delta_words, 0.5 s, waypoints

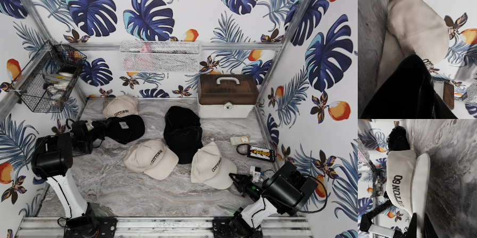R 250 843 328, -66 28 70, 19 96 -21, 9. L -388 809 617, 40 31 86, 12 -95 29, 35. Camera 884, 0 78 63, 100 0 0

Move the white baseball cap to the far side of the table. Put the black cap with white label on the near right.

R left 1 up 90 near 3 tipaway 1 cw 2 tipleft 1 close 9 L right 9 up 67 away 13 tipaway 10 tipright 5 close 35
